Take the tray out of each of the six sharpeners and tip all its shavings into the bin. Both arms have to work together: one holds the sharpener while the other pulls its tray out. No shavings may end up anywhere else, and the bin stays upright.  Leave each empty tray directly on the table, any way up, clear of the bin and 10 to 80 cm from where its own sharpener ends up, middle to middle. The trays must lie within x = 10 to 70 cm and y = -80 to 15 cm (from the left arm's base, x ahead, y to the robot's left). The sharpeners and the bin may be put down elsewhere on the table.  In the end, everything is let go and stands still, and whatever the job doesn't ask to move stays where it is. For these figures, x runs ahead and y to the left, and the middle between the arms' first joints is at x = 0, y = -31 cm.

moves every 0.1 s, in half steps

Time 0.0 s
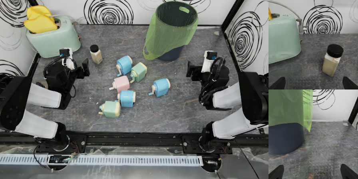C561 R575652376496524597600501504093 L429647376508520598600498492092

R499480478500494500500 L518498494496506502500
R500460458498486499500 L535496488495512504500
R502436447498480499500 L550490483493516508500
R500434446497474498500 L554490484490518508500
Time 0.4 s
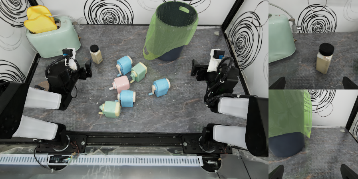C561 R577641371493518598600500507093 L434645374514522596599498486092

R493456446485468498500 L553496483489518510500
R487486464479472499500 L536500491489512510500
R486472477481470500500 L537498492491512511500
R488460486483468501500 L542492493491514511500
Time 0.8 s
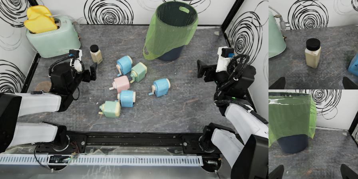C561 R578634365483523596598499518093 L441646371522528593597500477092

R498432487487466502500 L553484490493518512500
R493436489495472501500 L538482495497512510500
R474446466496468500500 L542486493494514510500
R457462444493468500500 L548488490491516511500
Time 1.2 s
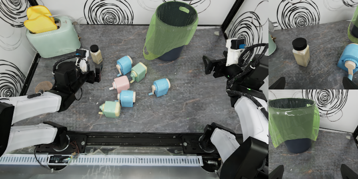C561 R579625363473526593596500528093 L449646368529533590595502469092

R459460440496472500500 L551484489493518512500
R467442443498472499500 L562478486493520512500
R476440443495472501500 L570480481491524515500
R482454456496478502500 L579482478488528516500
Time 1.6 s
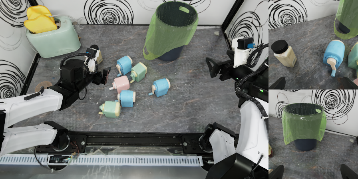C561 R577616355465526590593497536093 L460644365538540583590504457092

R478476470496482502500 L580480476488528516500
R475498483495484504500 L581482474486528515500
R483496490498490503500 L582486473485528517500
R487490494502492501500 L581488474485528517500
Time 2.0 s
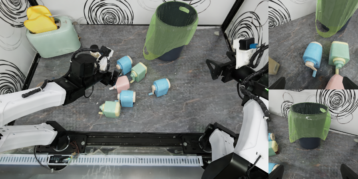C561 R575616353461528588591500541093 L474640361549547574582506443092

R490486497502494501500 L580494472484528518500
R492486498 L580494472484530518500
R497488498 L581492470484530518500
R498494499 L584490469485532517500
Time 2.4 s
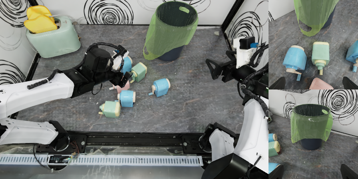C561 R574614352459527587590500543093 L487639357554556562572507431092

L586490466483534516500
L586490466483534516500
L585490465483534516500
L586490463483534516500
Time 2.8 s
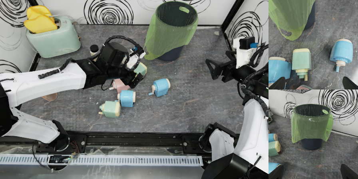C561 R574614352458527587590500543093 L502637353559565549560505420092

L585492460482536515500
L585500460481540516500
L579504462481540516500
L556508466485532514500
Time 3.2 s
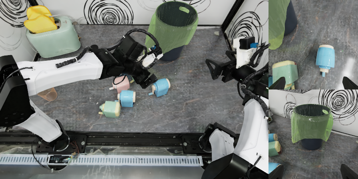C561 R574614352458527587590500543093 L514636350561571535548502412092

L544518470488524509500
L534524474491518506500
L537524481492514505500
L539518486496512502500
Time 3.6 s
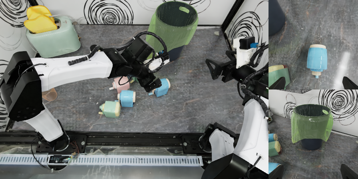C561 R574614352458527587590500543093 L520641346559576525540499408092

L531504491498510499500
L525500494499508497500
L523500497502506497500
L523504500502506497500
